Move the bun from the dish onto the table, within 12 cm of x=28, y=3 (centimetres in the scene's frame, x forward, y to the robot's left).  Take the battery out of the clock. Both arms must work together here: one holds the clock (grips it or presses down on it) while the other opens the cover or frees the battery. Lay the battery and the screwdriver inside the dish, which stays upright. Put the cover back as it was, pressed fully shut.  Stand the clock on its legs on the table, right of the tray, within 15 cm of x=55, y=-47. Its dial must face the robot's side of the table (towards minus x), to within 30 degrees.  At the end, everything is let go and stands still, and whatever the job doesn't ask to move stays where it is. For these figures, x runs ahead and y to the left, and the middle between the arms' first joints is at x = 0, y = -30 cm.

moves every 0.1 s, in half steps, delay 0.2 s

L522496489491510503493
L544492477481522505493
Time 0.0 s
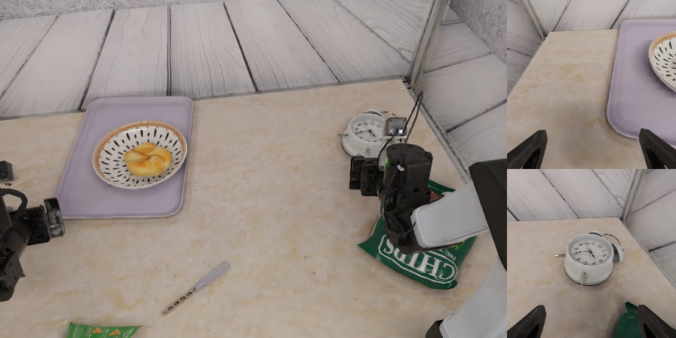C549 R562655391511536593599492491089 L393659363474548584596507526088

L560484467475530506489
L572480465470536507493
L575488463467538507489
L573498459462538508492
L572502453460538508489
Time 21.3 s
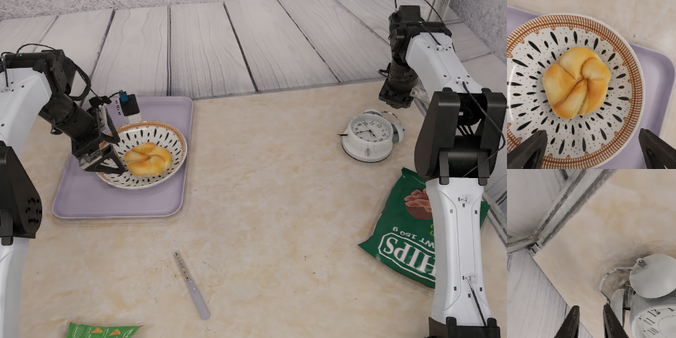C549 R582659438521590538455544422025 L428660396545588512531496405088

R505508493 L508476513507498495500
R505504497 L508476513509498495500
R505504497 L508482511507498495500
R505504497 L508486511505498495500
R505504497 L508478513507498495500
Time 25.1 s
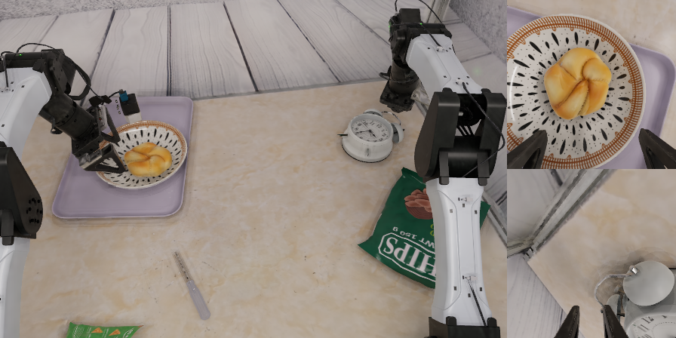C549 R583661437522591536455542421025 L428660396546588512531496405088

R506536503 L516512525507496491500
R506538503 L518508527507496491500
R504532503 L518500525507498491500
R502526498 L519502523507498493500
R500522498 L519502523507498493500
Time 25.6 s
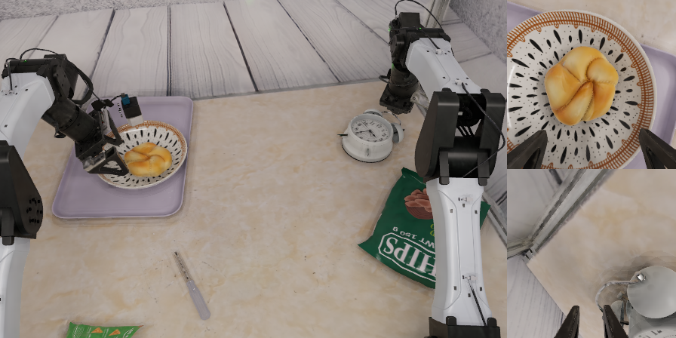C549 R584663438522590537454543422025 L429664398547588513533497406088

R501518496 L518500525509498493500
R500516498 L518504525507498493500
R501516496 L519506521505498493500
R501514496 L520504517505498493500
R501514496 L517494519507498493500
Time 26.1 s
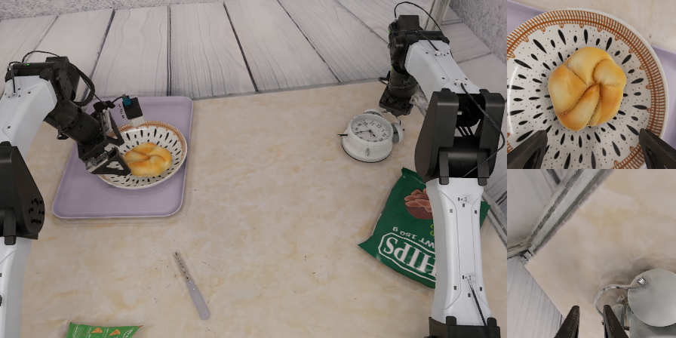C549 R584664438522590537454543422025 L429666400547587514533497406088

R501514496 L516486517507498493500
R501514496 L516482517507498493500
R501514496 L516482515507500493500
R501514496 L516482517507500493500
R501514496 L516482517509500495500
R501514496 L518482517509500495500
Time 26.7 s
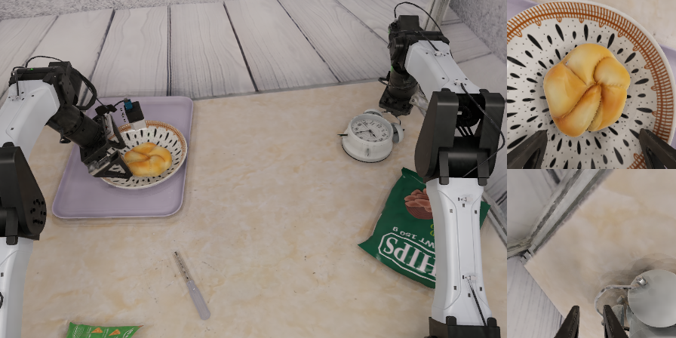C549 R584665438522590537454543422025 L429668400548587514534496406088

R501514496 L516484515507500495500
R501514496 L514484514507500495500
R501514496 L514484514507500495500
R501514496 L516484515507500495500
R501514496 L516484515507500495500
R501514496 L516484515507500495500
R501514496 L514484516509498495500
R501514496 L514484516507498495500
R501510496 L512484514507498495500
R500508498 L512484512507500495500
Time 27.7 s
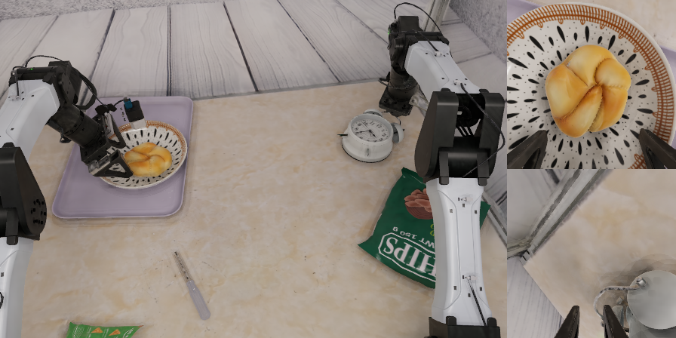C549 R584665438522591536454542422025 L429668400548587514534496406088

R500508498 L512484512507500495500
R500508498 L511484510507500497500
R500508498 L511484510505500497500
R500508498 L511486510505500497500
R500508498 L511484510507500497500
R500508498 L511488508
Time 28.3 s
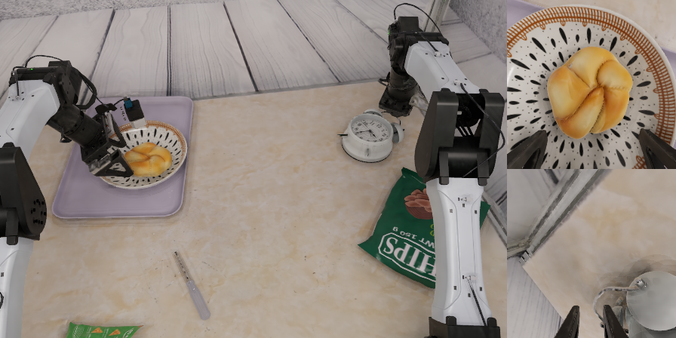C549 R584665438522591536454542422025 L429668401548586515534497406088

R500508498 L511490508
R500508498 L511486508
R500508498 L511482510507500497500
R500508498 L511482510505500497500
R500508498 L511482508505500497500
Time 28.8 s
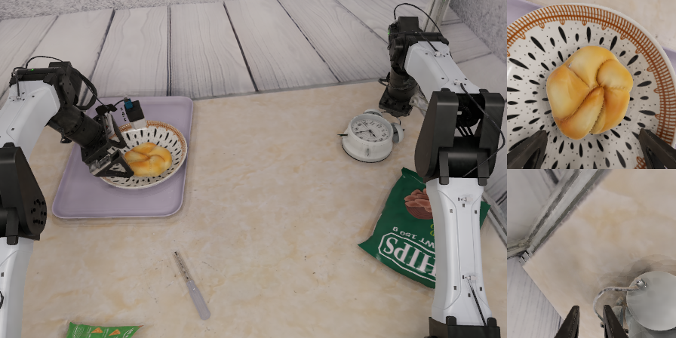C549 R584665438522591536454542422025 L429669401548586515534497406088

R500508498 L511482510507500497500
R500508498 L511488508
R500508498 L511488506
R500508498 L511486506
R500508498 L511486506
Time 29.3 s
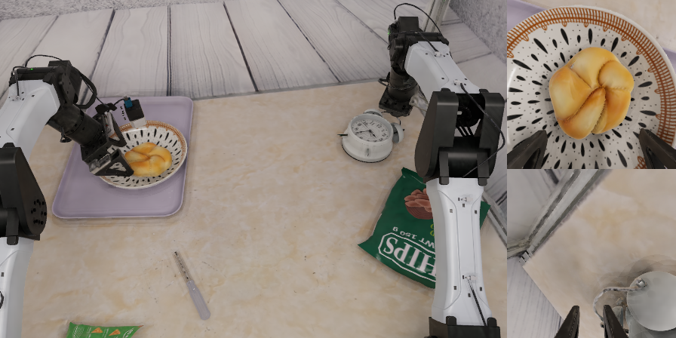C549 R584665438522591536454542422025 L429668401548586515534497406088

R500508498 L511482508
R500508498 L511482508505500497500
R500506498 L511482508505500497500
L511482510507500497500
L511482510507500497500
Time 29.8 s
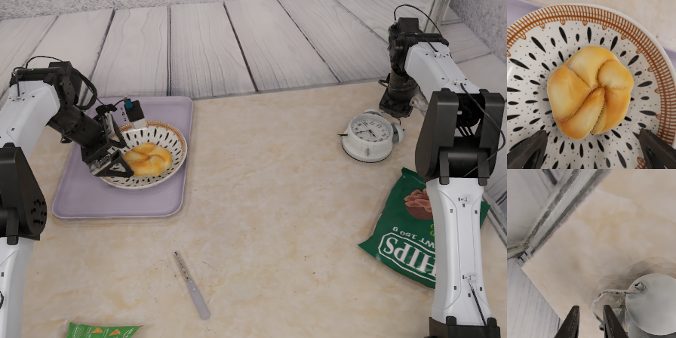C549 R584666438522591536454542422025 L429669401548586515534497406088

L511482510507500497500
L511482510505500497500
R499504504 L516490513507500495500
R501512506 L523500518509500495500
R503516509 L529512519509500495500
R503518509 L531508519509500495500
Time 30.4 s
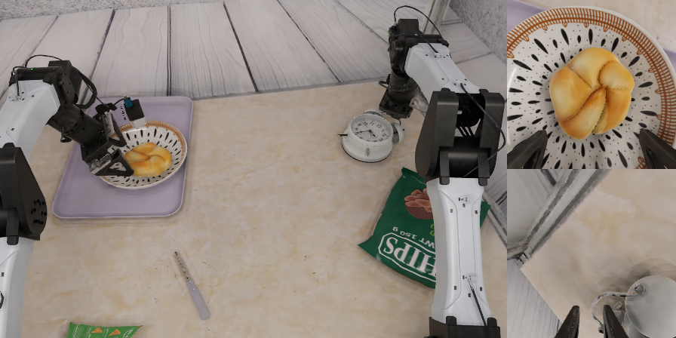C549 R584667438522591535454542422025 L430669401549586515534497406088

R502510511 L531496523511500496500
R500504510502500500493 L528488525513500496500
R500502510504500501493 L527490520511500496500
R500498510 L522490516507500495500
R500496510 L524486516507500495500
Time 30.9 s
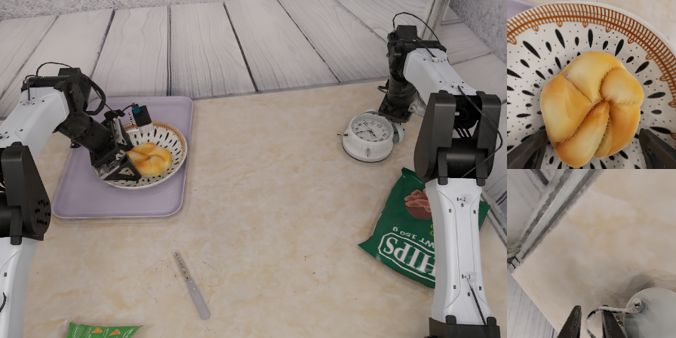C549 R585671438522591534454540421022 L432673402549586516534498406088

R503502509 L526486516507500495500
R503506509502500500493 L524486516507500495500
R503510509502500500493 L522486516507500495500
R503508507 L518486515507500497500
R502508502 L514486514507500497500
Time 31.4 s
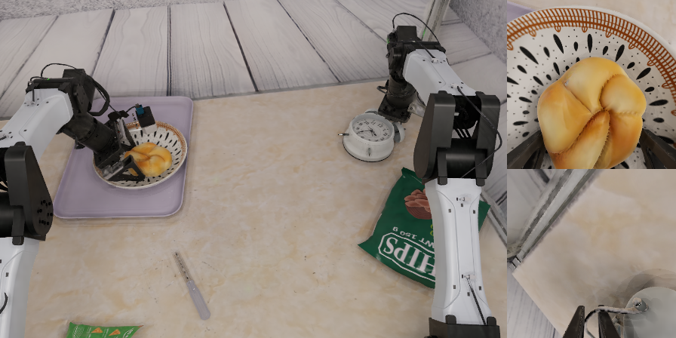C549 R585671439522591535454542421014 L434674403549585516534498406088

R502508500 L514486514507500497500
R502508500 L514488514507500497500
R502508500 L514488514507500497500
R502506500 L514488514507500497500
R502506500 L514488514507500497500
R502506500 L514488512507500497500
R502506500 L514488512505500497500
R502506498 L511492508
R500506498 L507492505
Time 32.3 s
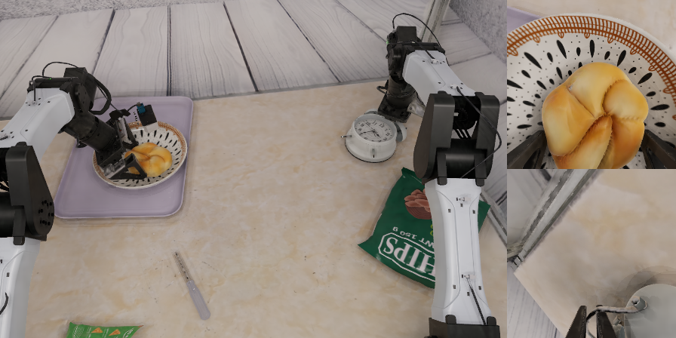C549 R585671440522591536454542422012 L435673404550585517534499406088

R500504498 L504498501
R500504498
R500504498
R500504498
R500504498
R500504498
R500504498
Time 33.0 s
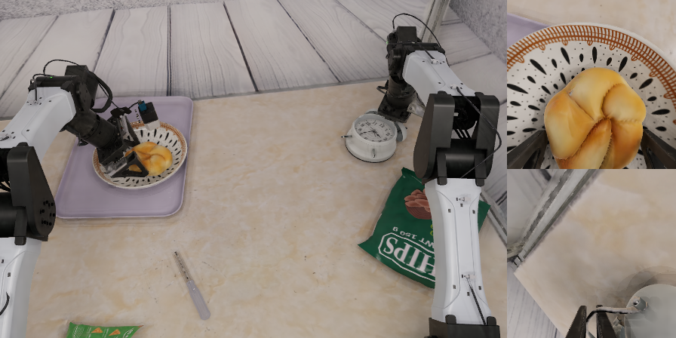C549 R585671440522591536454543422012 L436672405550584518534500406088

R500504498
R500504498
R500504498
R501504496
R501502496
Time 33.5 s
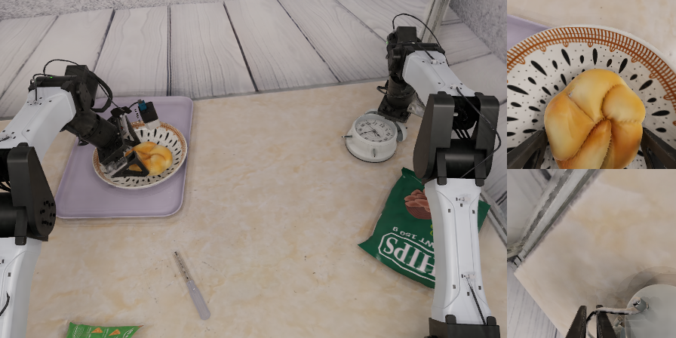C549 R585672440522590537454543422012 L436672405551584519535500406088

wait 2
L498504500
L498508500
L496514497
L497518495
L497518495
L496510497
R500500498498500500495 L494506497500500502495
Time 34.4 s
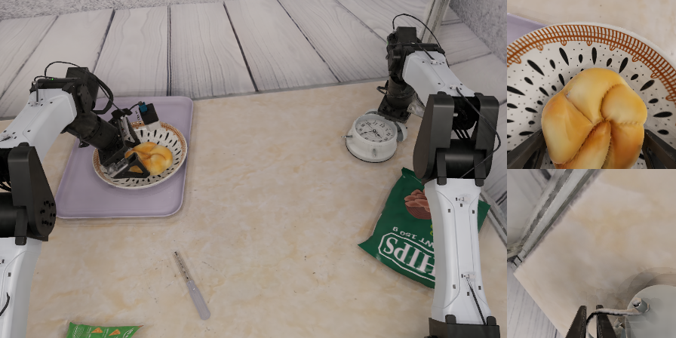C549 R585672440522590537454543422012 L436674405551584518534500406088

R500500498498500500495 L495506495500500502495
R500500498498500500495 L495504495500500502494
R501500496498500500495 L495506495500500502494
R498498500500500500495 L493504495500500502495
L493504495500500502495
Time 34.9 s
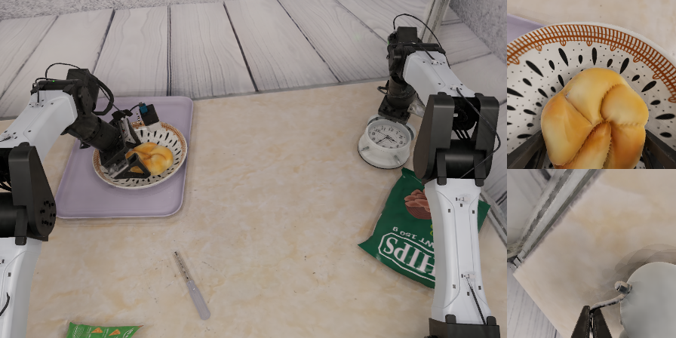C549 R585672440522591536454542422005 L437674405552584519534500406085

R498500498500500500507 L493504495500500502507
L493504495
L493504495
L493504495
L493504495
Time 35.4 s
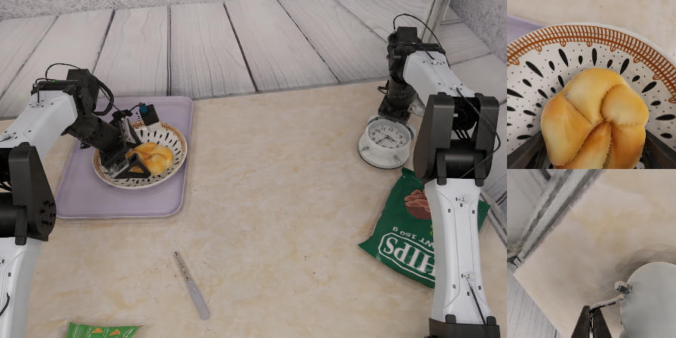C549 R585672440522591536454542422005 L437674405552583519534500406084

L491502494
L491504494
L491504494
R491478493509500493500 L493486493
R484458487518500489500 L493470493
R476436486527500482500 L493454493
R473414494534500479500 L493438495
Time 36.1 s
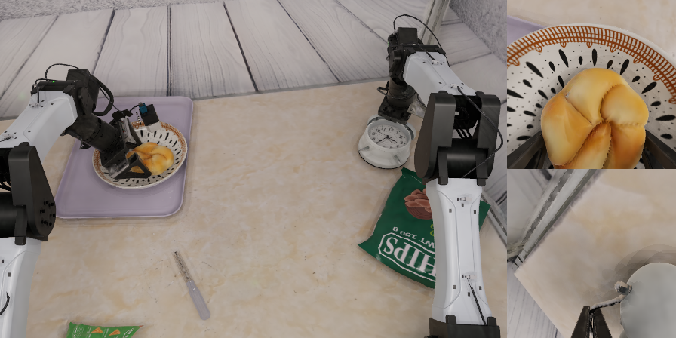C549 R585672439522590538454544423005 L437674405553583519534500406084

R463394504540498478500 L494432497
R460374510546498479500 L495436495
R456356511548498481500 L492452485
R470362524545498487500 L493480481493500505500
R468352521547498487500 L490486476491500505500
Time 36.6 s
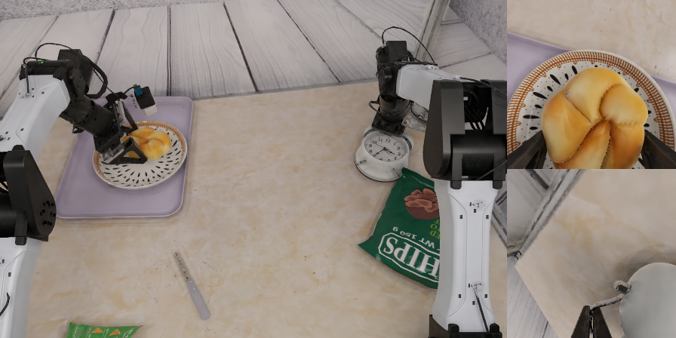C549 R580670430529586543460551424005 L437662406553582521534503406084

R463346514546498489500 L486478473495500505500
R472360512542498490500 L485478481
R460350510542496490500 L481470477
R455350505542494492500 L475448476509500506500
R449348492537492494500 L470430471515500504500
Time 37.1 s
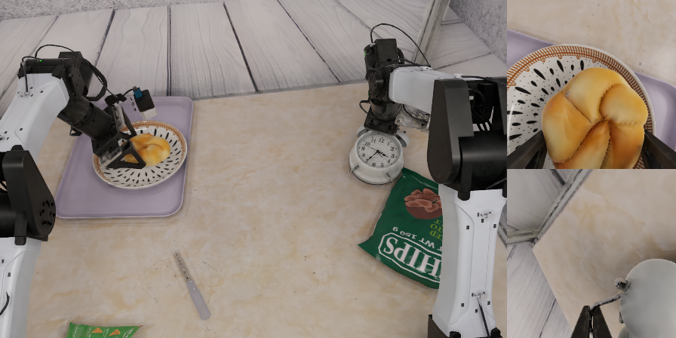C549 R575663427533580550466559427005 L437663401553584514534495406084

R459362502535494495500 L472428485519500505500
R458366497527492498500 L463434488521500505500
R459378488518488501500 L460446484519500505500
R451384474506482503500 L459458465514500504500
R440382468497476508500 L458452461515502504500
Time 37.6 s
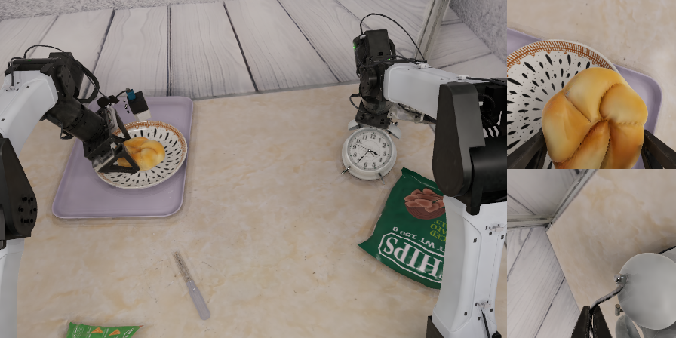C549 R567652422531577556471564429005 L435659394553584514534494406084

R432382467492472511500 L467450481517502505500
R429382464492470515500 L476452496519502505500
R428388458488470514500 L485460508517502505507
R429396452485468516500 L488470502512502504500
R433400453486470514500 L488470502510502504500
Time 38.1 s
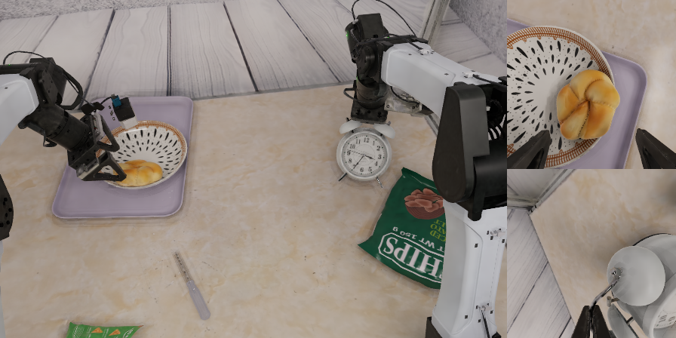C549 R559646415522586547480551416005 L431657388552584515535495406081

R500500500500500500500 L500500500500500500507
R500500500500500500500
R503504509
R496474510508500501500 L496498499500500500507
R495474507508500501500 L496498501
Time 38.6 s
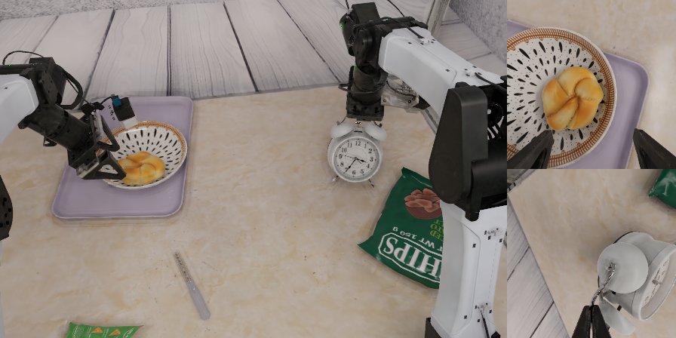C549 R553643410514591539486541410004 L431657388552584515534496406077

R495474507508500501500
R494474509508500501500 L498498500500500500507
R494474509508500501500
R495474507508500501500
R494474509508500501500 L498498500500500500507
